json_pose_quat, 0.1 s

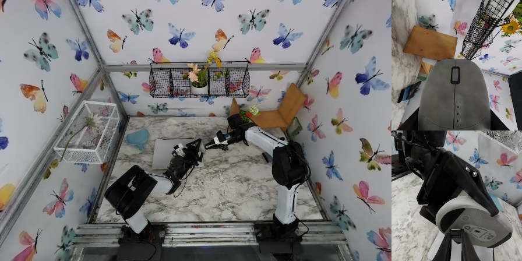R 349 0 198, -22 93 -28, 87 32 38, 13. L 355 37 202, 81 -58 5, 11 23 97, 62. Camera -119 65 884, 64 -1 -77, -1 -100 0
{"right": {"position": [0.349, 0.000, 0.198], "rotation": [0.385, -0.357, -0.716, -0.461], "gripper": 0.013}, "left": {"position": [0.355, 0.037, 0.202], "rotation": [0.681, 0.569, 0.390, 0.246], "gripper": 0.062}}

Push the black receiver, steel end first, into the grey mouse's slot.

{"right": {"position": [0.347, -0.002, 0.200], "rotation": [0.368, -0.368, -0.720, -0.459], "gripper": 0.000}, "left": {"position": [0.354, 0.035, 0.201], "rotation": [0.683, 0.573, 0.384, 0.239], "gripper": 0.051}}
